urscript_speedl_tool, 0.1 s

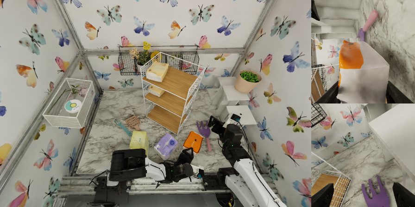R 373 682 418, 10 32 94, 88 41 -24, 89. L 194 791 265, 58 34 74, -19 94 -28, 59. Camera 878, -1 77 63, 100 1 0

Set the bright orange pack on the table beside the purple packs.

speedl(in_tool([0.000, 0.000, 0.000, 0.00, 0.00, 0.00]), a=5) # right
rq_move(0) # right
speedl(in_tool([-0.007, 0.016, 0.005, -0.01, -0.03, 0.04]), a=5) # left
rq_move(107) # left
